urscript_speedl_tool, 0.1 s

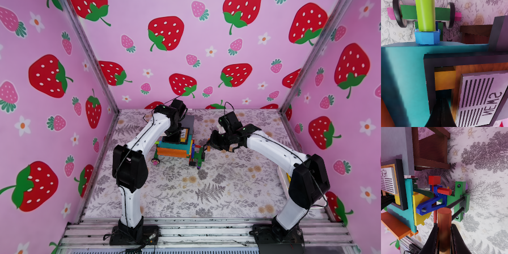R 88 716 483, -53 78 32, 81 58 -9, 15. L -83 724 513, 2 98 18, 12 -18 98, 0. Camera 885, -1 77 64, 100 1 0

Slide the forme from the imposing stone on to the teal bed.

speedl(in_tool([0.000, 0.000, 0.000, 0.00, 0.00, 0.00]), a=5) # right
rq_move(255) # right
speedl(in_tool([0.000, -0.034, -0.003, 0.04, -0.01, 0.04]), a=5) # left
rq_move(255) # left
